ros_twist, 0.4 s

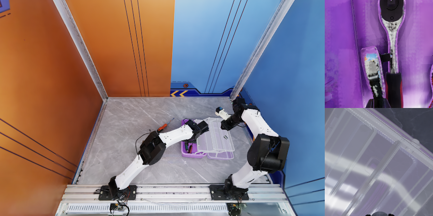R 349 -341 135, 21 12 -97, 51 -86 1, 16. L 314 -102 46, 35 6 -93, -19 -97 -13, 8. Camera -126 57 880, 65 0 -76, 0 -100 0

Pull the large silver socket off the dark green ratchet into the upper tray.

right_twist: {linear: {x: -0.001, y: 0.001, z: -0.002}, angular: {x: 0.01, y: -0.01, z: 0.00}}
right_gripper: {position: 0.027}
left_twist: {linear: {x: 0.000, y: -0.001, z: 0.000}, angular: {x: 0.01, y: 0.01, z: 0.00}}
left_gripper: {position: 0.023}
